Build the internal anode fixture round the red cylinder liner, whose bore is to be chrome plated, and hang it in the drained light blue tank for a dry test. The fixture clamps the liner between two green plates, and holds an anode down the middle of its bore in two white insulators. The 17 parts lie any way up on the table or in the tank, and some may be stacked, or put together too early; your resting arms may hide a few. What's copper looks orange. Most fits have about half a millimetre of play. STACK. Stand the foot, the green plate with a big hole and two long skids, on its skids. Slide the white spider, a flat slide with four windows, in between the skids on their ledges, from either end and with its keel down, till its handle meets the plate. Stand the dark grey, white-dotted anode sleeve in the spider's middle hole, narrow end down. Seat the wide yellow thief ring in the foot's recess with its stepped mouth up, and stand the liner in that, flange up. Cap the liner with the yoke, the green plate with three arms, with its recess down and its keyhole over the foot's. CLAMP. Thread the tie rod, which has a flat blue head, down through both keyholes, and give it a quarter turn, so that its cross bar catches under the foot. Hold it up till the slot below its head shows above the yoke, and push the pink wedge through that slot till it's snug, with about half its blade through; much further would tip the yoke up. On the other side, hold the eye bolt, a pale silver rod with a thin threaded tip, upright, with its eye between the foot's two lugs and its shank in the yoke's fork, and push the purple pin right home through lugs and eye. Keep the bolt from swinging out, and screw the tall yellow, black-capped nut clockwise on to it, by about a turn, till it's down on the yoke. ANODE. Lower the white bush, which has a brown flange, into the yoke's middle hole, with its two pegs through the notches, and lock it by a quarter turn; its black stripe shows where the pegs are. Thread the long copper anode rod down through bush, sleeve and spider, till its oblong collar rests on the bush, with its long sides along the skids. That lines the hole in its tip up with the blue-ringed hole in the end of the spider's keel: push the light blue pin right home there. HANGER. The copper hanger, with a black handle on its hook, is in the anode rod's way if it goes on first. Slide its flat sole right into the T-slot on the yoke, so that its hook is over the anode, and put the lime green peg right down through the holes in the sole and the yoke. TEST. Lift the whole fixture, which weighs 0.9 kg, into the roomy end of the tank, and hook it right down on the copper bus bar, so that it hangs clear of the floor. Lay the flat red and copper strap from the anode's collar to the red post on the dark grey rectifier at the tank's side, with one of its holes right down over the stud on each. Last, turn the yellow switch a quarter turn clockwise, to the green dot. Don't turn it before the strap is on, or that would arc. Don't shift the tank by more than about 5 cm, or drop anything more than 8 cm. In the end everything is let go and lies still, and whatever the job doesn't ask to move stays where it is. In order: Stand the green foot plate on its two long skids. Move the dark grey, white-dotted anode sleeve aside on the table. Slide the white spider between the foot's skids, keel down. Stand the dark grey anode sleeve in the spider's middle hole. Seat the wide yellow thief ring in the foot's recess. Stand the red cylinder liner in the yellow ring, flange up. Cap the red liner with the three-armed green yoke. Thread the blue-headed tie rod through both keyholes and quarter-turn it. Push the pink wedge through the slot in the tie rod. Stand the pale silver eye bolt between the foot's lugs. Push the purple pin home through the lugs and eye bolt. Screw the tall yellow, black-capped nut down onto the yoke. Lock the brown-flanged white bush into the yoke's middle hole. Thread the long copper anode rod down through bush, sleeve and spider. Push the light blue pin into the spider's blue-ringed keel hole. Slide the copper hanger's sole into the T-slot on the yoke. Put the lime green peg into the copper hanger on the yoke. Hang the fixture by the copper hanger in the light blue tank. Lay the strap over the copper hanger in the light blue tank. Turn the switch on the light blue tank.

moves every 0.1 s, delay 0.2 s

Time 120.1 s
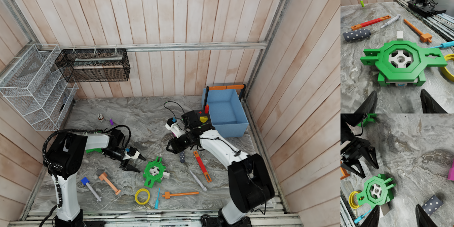C551 R496694360443581515569537562052 L461718345586543473470500405061

R534513482459523478500
R534513480461521479500
R533524478464519480500
R532534479466517481500
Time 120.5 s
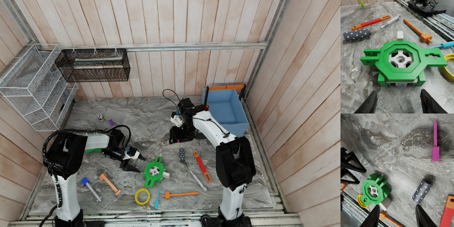C551 R501695365461592499587538531052 L461718345586543473470500405061

R526539477473512485500
R520538478479508489500
R515532480486504493500
R513532481489503496500
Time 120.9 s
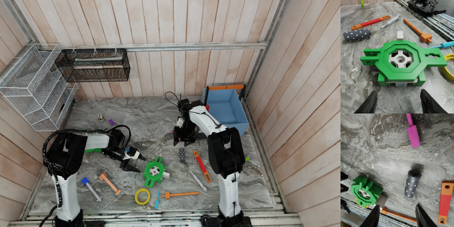C551 R506704365473595483595529510052 L461718345586543473470500405061

R511526483490502497500
R510518485491501497500
R510511487491501498500
R510508486491501498500
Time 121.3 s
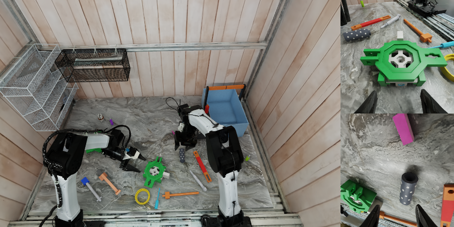C551 R508711363475595480596527507052 L461718345586543473470500405061

R510508484490501497500
R510508484490501497500
R510507483490501497500
R508504485492500498500
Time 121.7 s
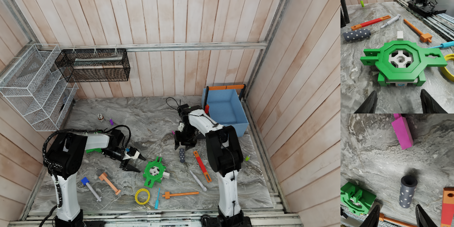C551 R508712364475595481596527507052 L461718345586543473470500405061

R505501489494500499500
R501499494497499500500
R500499497
hold
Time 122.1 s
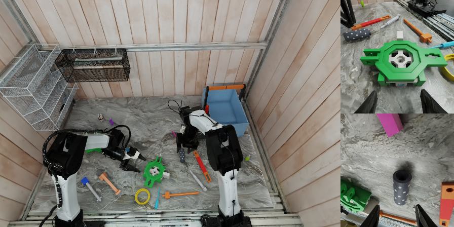C551 R510713361477594474597525503052 L461718345586543473470500405061

hold
R498499501
R498499501
R498499501
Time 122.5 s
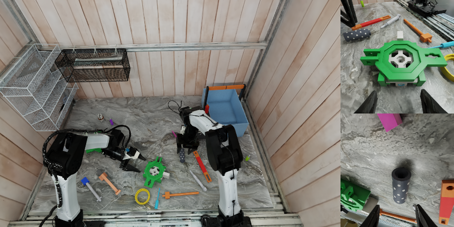C551 R511713360477594473597524504052 L461718345586543473470500405061

R498499501
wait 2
R498507502
R496514502
R497520502
R498524501
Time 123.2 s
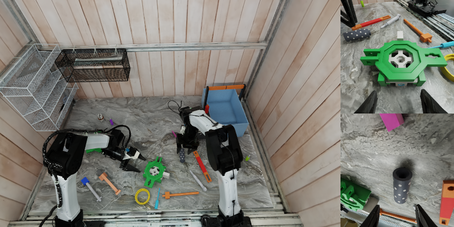C551 R510713360477593473597525504052 L461718345586543473470500405061

R498522502
R497518503
R497512503
R498507502
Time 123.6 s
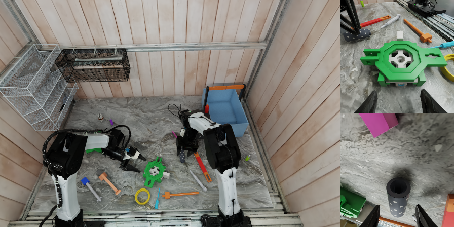C551 R510719360477593472597525504052 L461718345586543473470500405061

R498504502
R498503501
R498503500
R498503500
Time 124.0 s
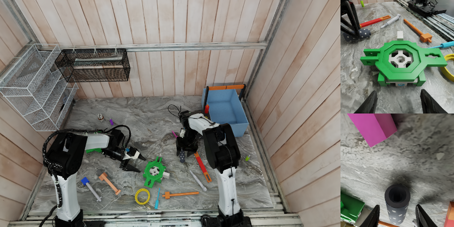C551 R510721360477593473597525504052 L461718345586543473470500405061

R499503500
R500502500
hold
hold
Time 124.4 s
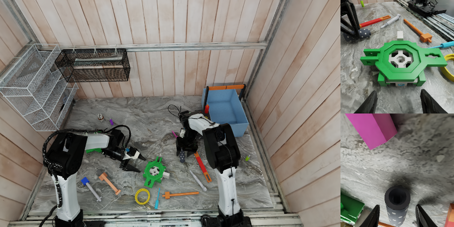C551 R510721361477594474597525504052 L461718345586543473470500405061

R500500499499501499460
R500500499499501499460
R500500500499501499467
R500500500500500499474
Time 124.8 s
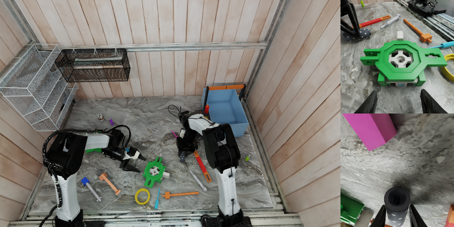C551 R510722361476594474597525504031 L461718345586543473470500405061

R500500500500500499474
R500500500500500499474
hold
hold
hold
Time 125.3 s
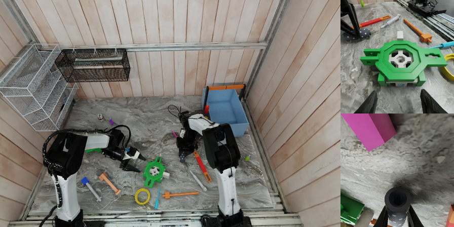C551 R510722361476594474597525503028 L461718345586543473470500405061

hold
R500493500 L496500501501501502500
R500487500 L492499502502501505500
R500481500 L489498503502501507500
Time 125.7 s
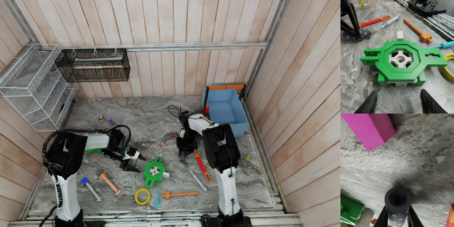C551 R510722361477594474597525503028 L461718345586543472470500405061

R500476501 L487497505503501508500
R500468501 L483497505504502511500
R500460501 L479498505505503513500
R492455500511496495490 L476498505505503516500
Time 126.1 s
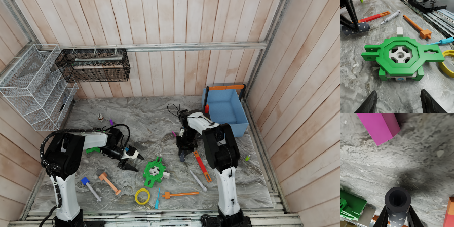C551 R509719361478593472597524503028 L458717346583548473469500405061

R484453498520492490490 L474498505505503517500
R478462497528490487490 L480499502503503513500
R477472500531490488490 L487501499501502509500
R484485506530494490490 L493503497499502505500
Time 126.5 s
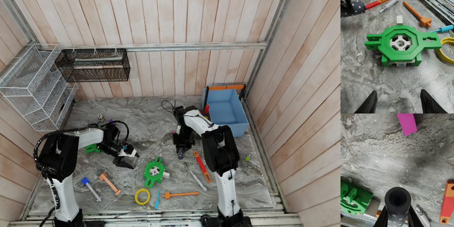C551 R505710360485597479598517511028 L452715348576560475468502405061

R487491513529497492490 L496502497499501503500
R487490517529499495490 L497501498
R486484518529500498490 L498501499
R483479517529500501490
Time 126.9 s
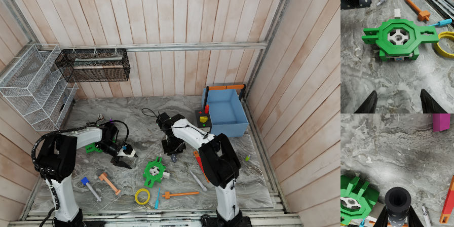C551 R498709355499600499597501526028 L450716348573564475467501406061

R483476517528500502490
R482475516528500504490
R482475515527501504490
R482473513527501505490
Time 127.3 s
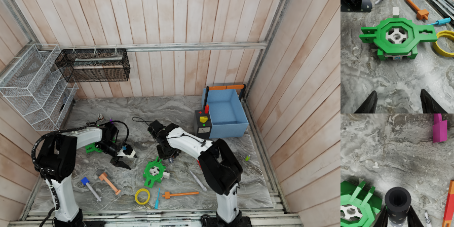C551 R494709355503598518595492529028 L449716347572564474466500406061

R481471513527502507490
R482469511527502508490
R482467511528503509490
R481465510528503510490
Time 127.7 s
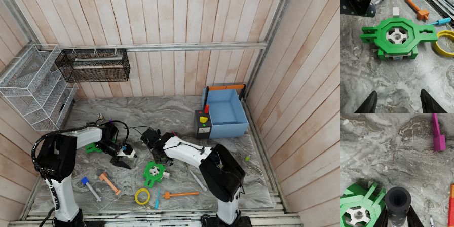C551 R489708353503594535594486531028 L449716348572564474466500406061

R481464509528503512490
R481462507528504513490
R481460505528505515490
R480457502529505517490
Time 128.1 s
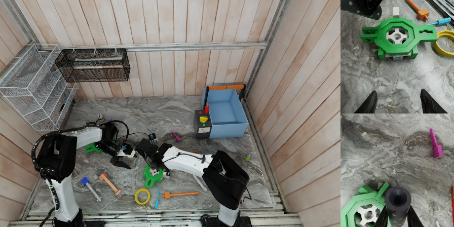C551 R484705350499586551593482531028 L449716348572564474466500406061

R481455500530506519490
R483456497530506522490
R484456495530507524490
R487461496527508524490
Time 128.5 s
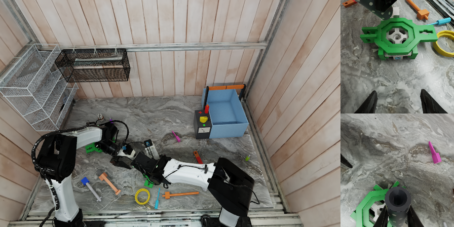C551 R479702345492574567594483530028 L449716348572564474466500406061

R489465499524508524490
R492471503520508522490
R494475506517508520490
R495477507514507519490
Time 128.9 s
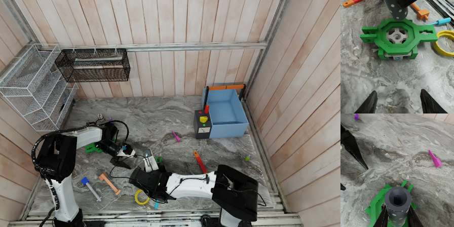C551 R476700339485560579595488528028 L449716348572564474466500406060

R495481508511506517490
R497487508509506514490
R497490508508505512490
R497495507507505510490
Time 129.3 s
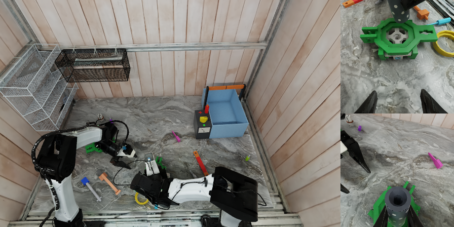C551 R476701339482553583597494525028 L449716348572564474466500406060

R498497506507504510490
R498498506506504510490
R498497507506504510490
R497496507506504510490
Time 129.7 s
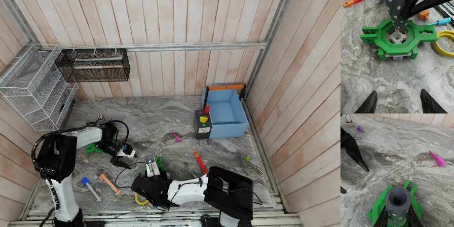C551 R476705339482552584597495524028 L449716348572564474466500406060

R496497508506504510490
R497492507506504510490
R497488507506504509490
R498486506506503509490
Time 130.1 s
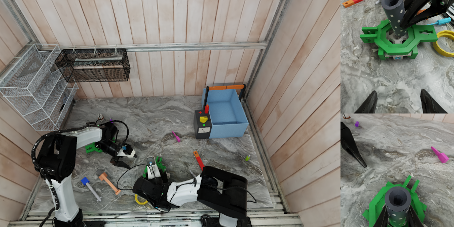C551 R476709339482551584597495524028 L449716348572564474466500406060

R499486506505503508490
R499486506505503508490
R499486506505503507490
R499486506505503507490
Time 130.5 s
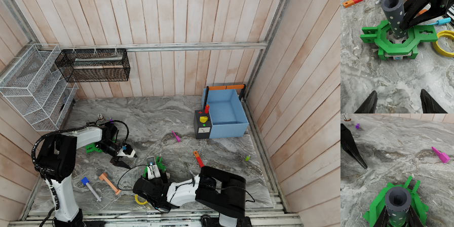C551 R475709339481550584597497523028 L449716348572564474466500406060

R499487505504503506490
R499490504503502504490
R499492503502501503490
R499494502
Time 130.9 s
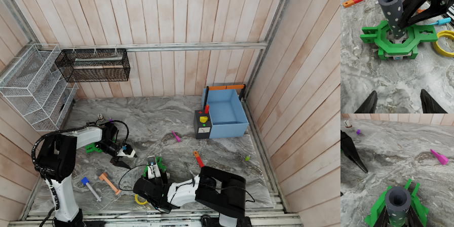C551 R475708340481547586598500521028 L449716348572564474466500406060

R499496500
R500498500
hold
hold
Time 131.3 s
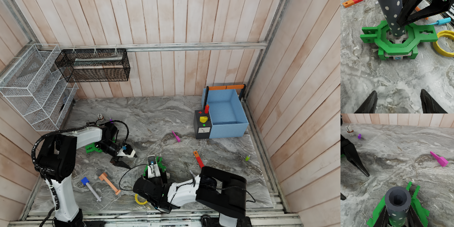C551 R475706340480545587598502521028 L449716348572565474466500406060

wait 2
R501503499
R502506498500500498490
R501507499
R501508500
R500509500
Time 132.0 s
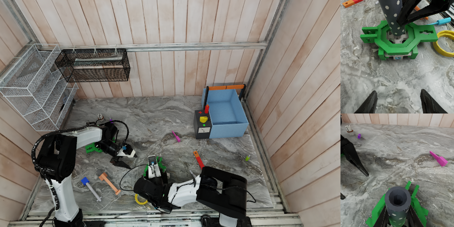C551 R475706340481545587598502521028 L449716348572565474466500406060

R500511500
R500512500
R501513501
R501513501
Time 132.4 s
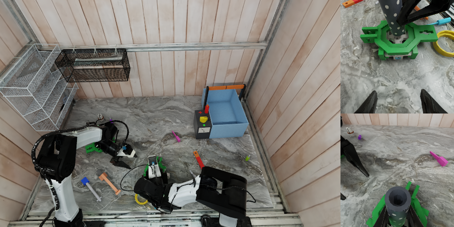C551 R475706340480544587598503521028 L449716348572565474466500406060

R501512502
R500512503
R501511503
R501512503502500498490
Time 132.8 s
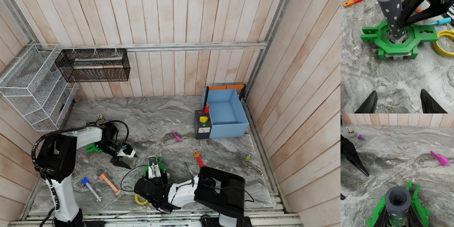C551 R475707340480544588598504521028 L449716348572565474466500406060

R502512502504500498490
R502513500508500498490
R501511498512501498490
R499507497515501500490
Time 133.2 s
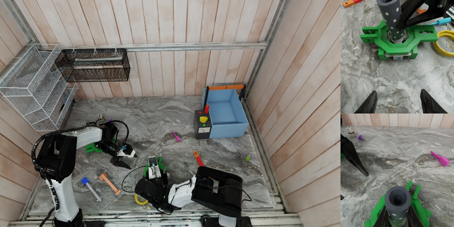C551 R475709341480542589598503521028 L449716348572565474466500406060

R499506495515500499490
R499503497511501500490
R499502498507500499490
R499502499503500499490
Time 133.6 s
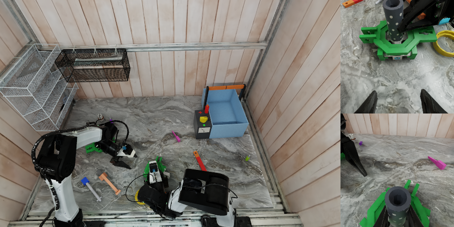C551 R476710340480529594598500521028 L449716348572565474466500406060

R499503499
R499506499
R499507498
R499507498
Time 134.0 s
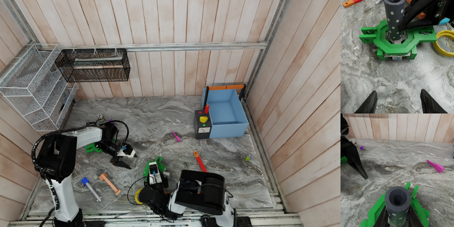C551 R476709340480525595598500520028 L449716348572565474466500406060

R499507498
R499506499
R499504499
R499502500
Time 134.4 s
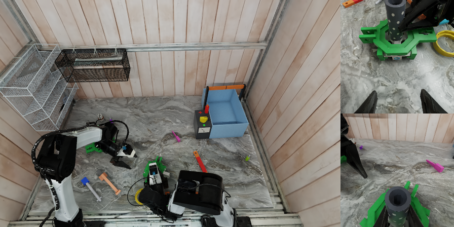C551 R476710339481525595598500520028 L449716348572565474466500406060

R499502500
R499502500
R499502499
R499502500
R499502500
R499502499
R499502499
R499502500
R499502500
R499502500
R499501499
hold
R499501500500500499521
R500501500500500499521
R500501500500500500518
R501497501
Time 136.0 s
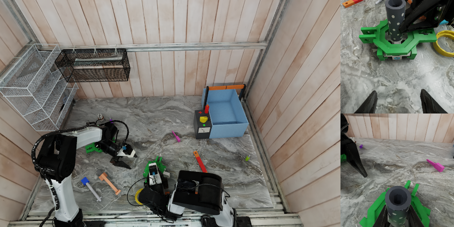C551 R475711339480526595598498521038 L449716348572565474466500406060

R501495501502502502500
R501495501502502502500
R501496501502502502500
R501496501502502502500
R501496501
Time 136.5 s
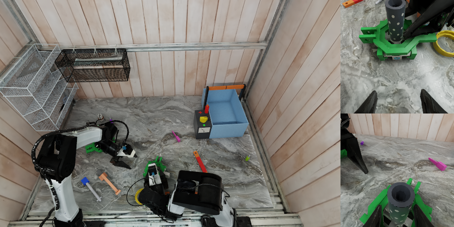C551 R475712339479527594598497522047 L449716348572565474466500406060

R501496501
R502495497
R502495492
R503495489
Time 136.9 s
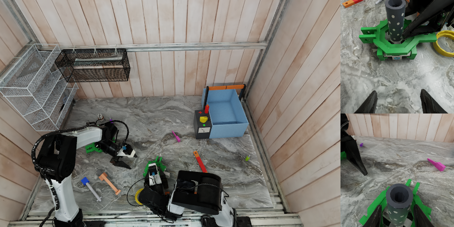C551 R475711339481526595598498521047 L449716348572565474466500406060

R505495488
R507494489
R508493490
R508493491
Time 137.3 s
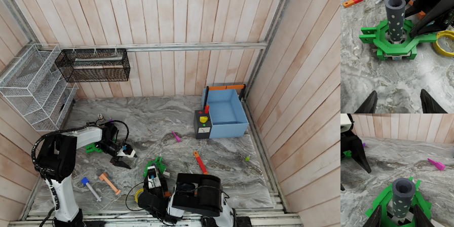C551 R475711336480525595598497522047 L449716348572565474466500406060

R508494492499502501500
R508494492
R508493493
R508491493
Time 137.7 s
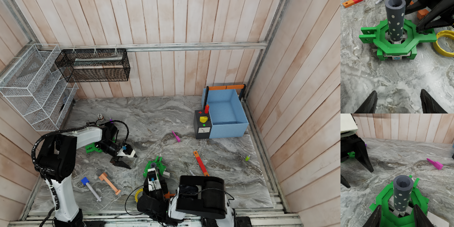C551 R475709333480524595598498521047 L449716348572565474466500406060

R507489494
R507486495
R506483496
R505477499
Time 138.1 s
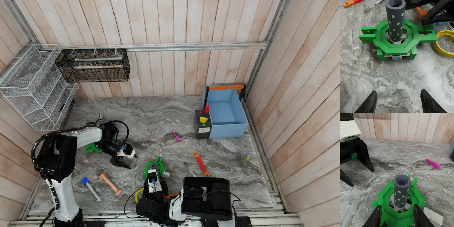C551 R476707331480525595598499521047 L449716348572565474466500406060

R504473502499502500500
R503470509497501499500
R504470514496501498500
R507472524494501497500
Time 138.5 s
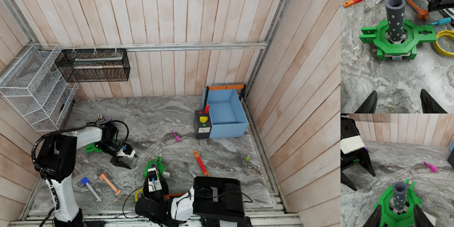C551 R476701330480525595598500521047 L449716348572565474466500406060

R508476530492499495500
R512474540489497494500
R514471547488495494500
R520465551488493496500
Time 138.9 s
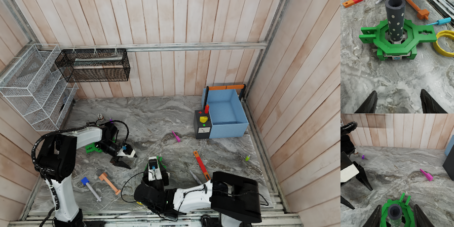C551 R478691339484528595599501516047 L449716348572565474466500406060

R523463549488490497500
R529461542489487497500
R532458537490486497500
R536455528493485498500
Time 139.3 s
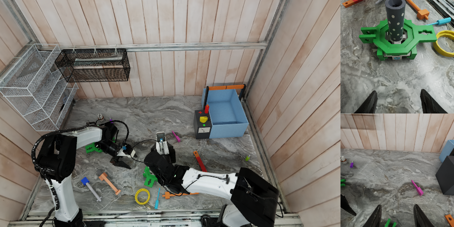C551 R487679358487536592599501514047 L449716348572565474466500406060

R538453521495484499500
R541451511498484499500
R542448505500484500500
R542448495502483500500
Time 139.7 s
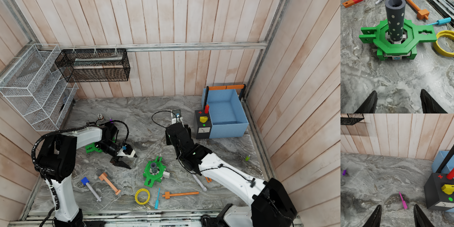C551 R503664371483541590598501518047 L449716348572565474466500406060

R542449488504483500500
R534470482505484499500
R526489478505485499500
R509511481503486499500
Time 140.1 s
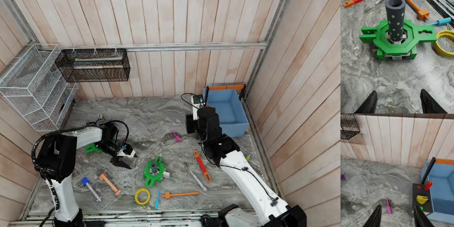C551 R521649374478538590597500523047 L449716348572565474466500406060

R499526486501488500500
R491518492501490501500
R492501495504493502500
R495486497506495503500
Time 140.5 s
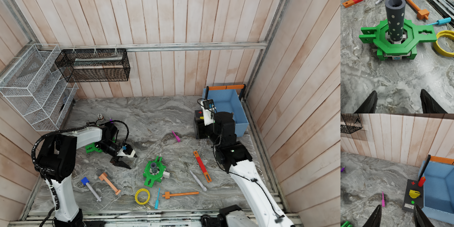C551 R528654370472539588595498531047 L449716348572565474466500406060

R496485497506496503500
R497487497505496503500
R497488497505497503500
R498490497504497502500
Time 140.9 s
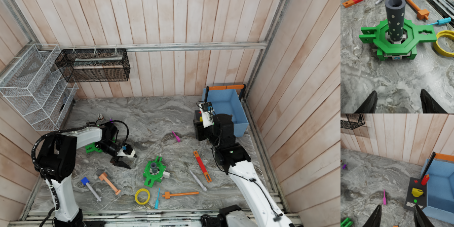C551 R527656370470539587594498533047 L449716348572565474466500406060

R498494497503498501500
hold
R500502500
R501503500
